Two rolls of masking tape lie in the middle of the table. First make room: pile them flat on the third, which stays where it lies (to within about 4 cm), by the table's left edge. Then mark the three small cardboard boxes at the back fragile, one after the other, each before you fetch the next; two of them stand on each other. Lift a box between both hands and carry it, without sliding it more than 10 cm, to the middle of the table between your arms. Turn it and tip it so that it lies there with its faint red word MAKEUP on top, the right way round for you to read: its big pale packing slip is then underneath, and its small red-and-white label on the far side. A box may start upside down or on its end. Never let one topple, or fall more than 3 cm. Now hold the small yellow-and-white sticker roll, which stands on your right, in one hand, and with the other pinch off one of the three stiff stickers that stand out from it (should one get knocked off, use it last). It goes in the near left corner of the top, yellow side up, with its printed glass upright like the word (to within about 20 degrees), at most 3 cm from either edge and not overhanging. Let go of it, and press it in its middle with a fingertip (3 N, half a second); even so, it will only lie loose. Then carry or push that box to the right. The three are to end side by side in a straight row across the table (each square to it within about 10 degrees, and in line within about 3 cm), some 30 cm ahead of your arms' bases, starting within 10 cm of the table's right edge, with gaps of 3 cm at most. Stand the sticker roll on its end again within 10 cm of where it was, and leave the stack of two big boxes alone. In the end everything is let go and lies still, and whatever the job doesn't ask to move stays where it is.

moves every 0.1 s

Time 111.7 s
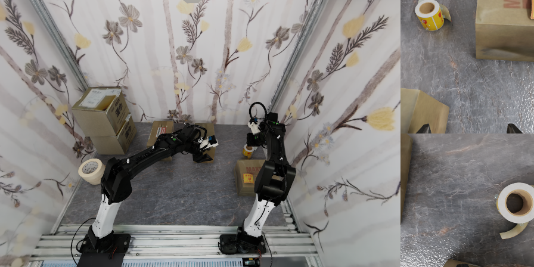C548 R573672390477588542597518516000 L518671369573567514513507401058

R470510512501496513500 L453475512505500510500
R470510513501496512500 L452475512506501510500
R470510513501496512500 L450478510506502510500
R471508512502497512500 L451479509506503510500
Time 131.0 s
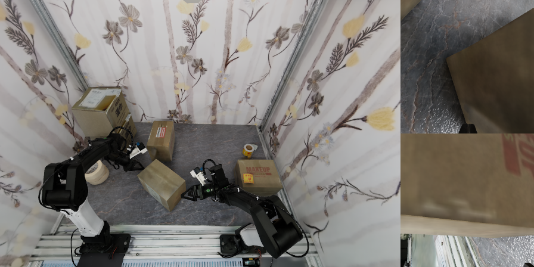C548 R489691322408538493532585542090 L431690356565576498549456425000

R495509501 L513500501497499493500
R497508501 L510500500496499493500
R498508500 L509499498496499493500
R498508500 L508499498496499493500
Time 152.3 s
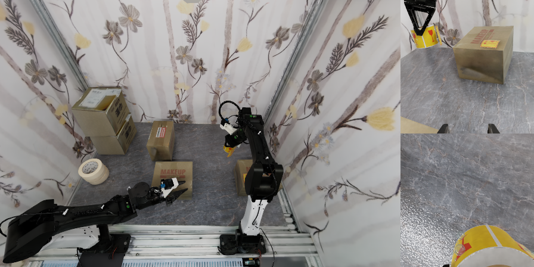C548 R542667382470592524581512557019 L491668324589515542540514410029

R474476471508504503490 L508482504503500496500
R476478472509504503490 L508483504503500496500
R476479473509504504490 L507485504502500496500
R475479474509503505490 L506486504502499496500
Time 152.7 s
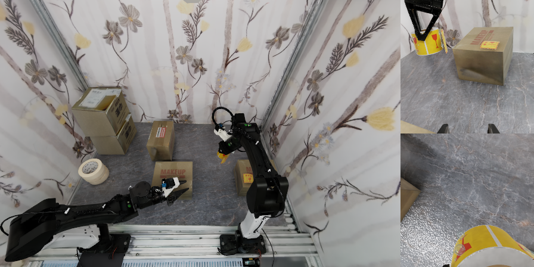C548 R533665370468591526581513557019 L492668324589515542540514410029

R475481474508503506490 L507484504503499495500
R474481474507502507490 L507482505503500495500
R472481474507502509490 L507482505503500495500
R473481476506501510490 L506481505503500495500
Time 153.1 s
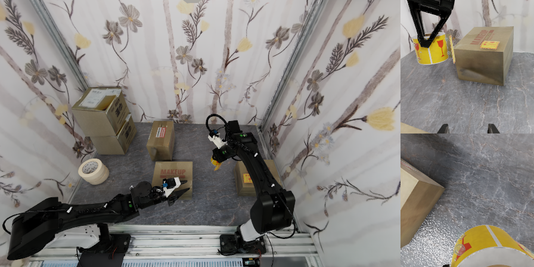C548 R524665360464589528581515557019 L493668325589515542540514410029

R472482476505500512490 L506482505503499495500
R472481478505500513490 L506483505503499496500
R475482481505500512490 L506484505503499496500
R477482484505499512490 L507483505503500496500
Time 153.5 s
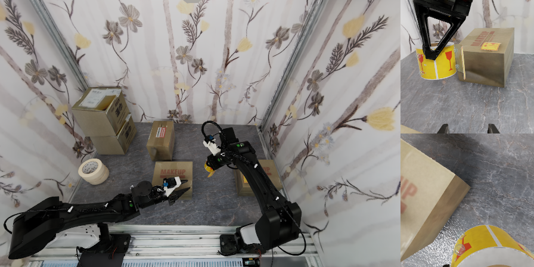C548 R517665351457586528579521558019 L493667325589515542541514410029

R480481488505499511490 L506485504502500496500
R482482490504499510490 L506485504503500496500
R484482492504499509490 L506484504503500496500
R489482495505500508490 L506484504503500495500
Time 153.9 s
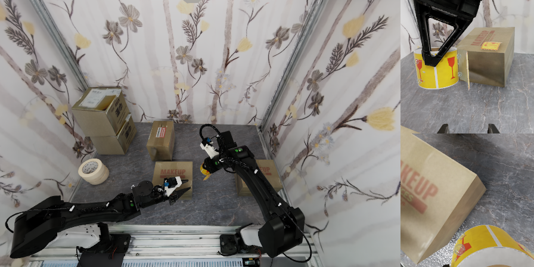C548 R512665348452583527577526558019 L494668326589515542541514410029

R490483496505500507490 L505483504503500495500
R491483496505499507490 L505483504503500495500
R489483495505499507490 L505483504503500496500
R490483494505499507490 L505484504503499496500
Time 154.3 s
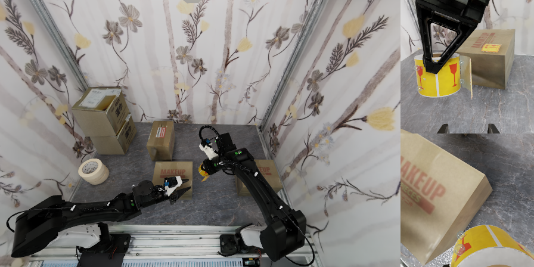C548 R511665346450582528577528558019 L495666326590513543541514410029

R489483494505499507490 L505486503502499496500
R491482496505499506490 L503492502
R493482499505499506490 L502498501
R495483501505499505490
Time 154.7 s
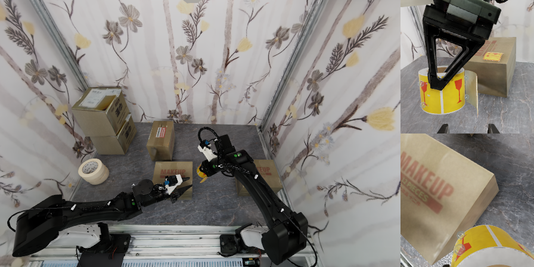C548 R509664344448581528576529558019 L496664327590510543541515410029

R496484501505499505490
R497484501504499505490
R497484500504499505490
R497485501504499504490
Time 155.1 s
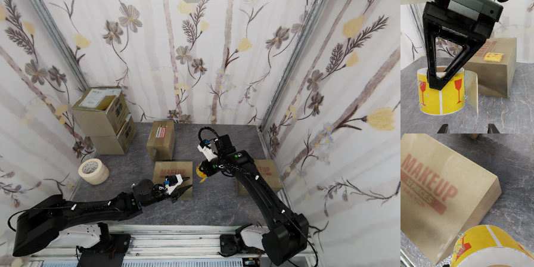C548 R508663344446580528575530559019 L496664327590510543542515410029

R498488501504499503490
R499492502503500502490
R499494503
R499496502
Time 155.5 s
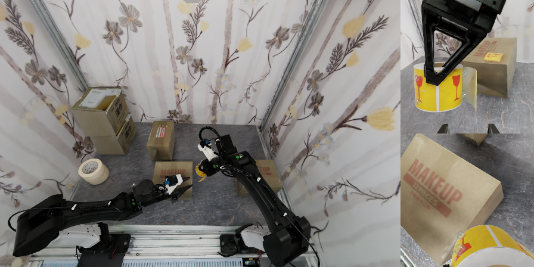C548 R508661344445578530574530560019 L496664327590510543542515410029

R500497502
R500498502
hold
hold
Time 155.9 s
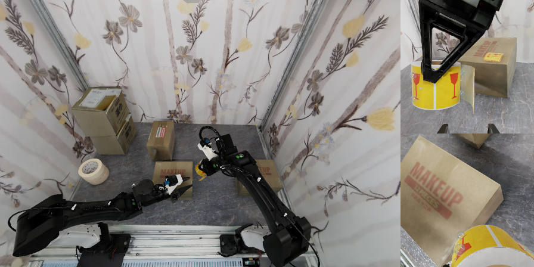C548 R508660344444577530574530560019 L496664327590510543542515410029

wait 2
L508501503501500501500
L516502506502500502500
L522503509503500502500
L520502509503500502500
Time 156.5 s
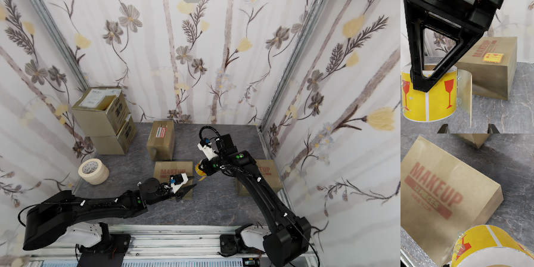C548 R508660344444577530574530560019 L501665329590512543541515410030

L517501508504500501500
L510499505503500501500
L508499504503500501500
L507499504
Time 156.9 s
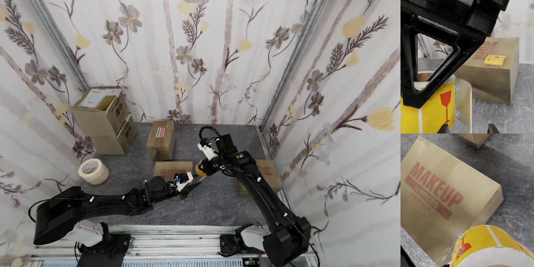C548 R508660344444577530574530560019 L505665330590511543541517410030

L508501504
L508502504
L507503504
L508501504
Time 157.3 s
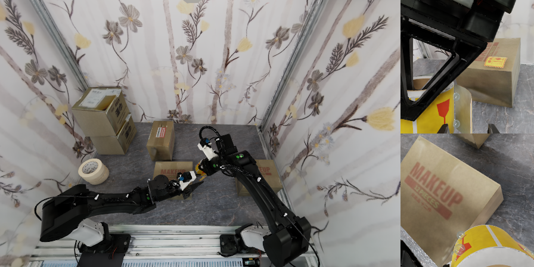C548 R508660344444577530574530560019 L508665332590512543541517410030

L506501504
L504501502
hold
hold
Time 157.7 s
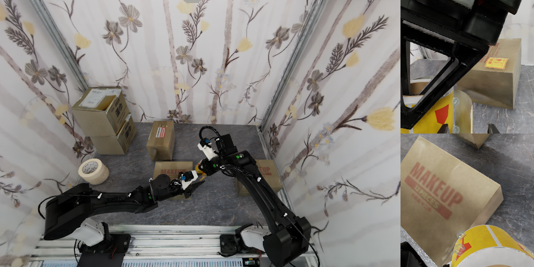C548 R508660344444577530574530560019 L509665332590512543541517410030

hold
L500501501502500501470
L500501501502500501470
L500500500501500500489
